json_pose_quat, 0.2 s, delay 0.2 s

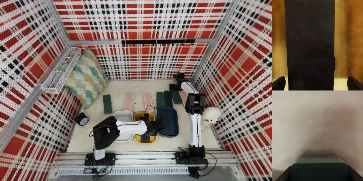R 611 -325 21, 48 2 -88, 5 -100 0, 68. L 181 -16 46, 34 -1 -94, -1 -100 1, 87. Camera -118 54 888, 64 0 -77, -1 -100 -1
{"right": {"position": [0.611, -0.325, 0.021], "rotation": [0.003, -0.968, -0.023, -0.249], "gripper": 0.068}, "left": {"position": [0.181, -0.016, 0.046], "rotation": [0.006, 0.985, -0.006, 0.173], "gripper": 0.087}}

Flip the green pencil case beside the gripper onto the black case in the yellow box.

{"right": {"position": [0.608, -0.290, 0.130], "rotation": [0.144, -0.954, 0.012, -0.262], "gripper": 0.052}, "left": {"position": [0.234, -0.001, 0.149], "rotation": [0.252, 0.952, 0.034, 0.169], "gripper": 0.088}}
